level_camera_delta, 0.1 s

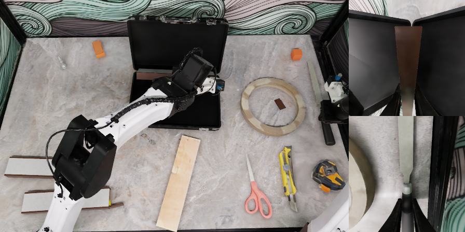R 492 822 405, 1 98 21, 100 -1 -1, 20. L 30 726 496, 4 66 75, -3 75 -66, 22. Camera 840, 0 89 45, 100 0 0

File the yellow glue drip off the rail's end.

R500500500500500500480 L500503499499500500478
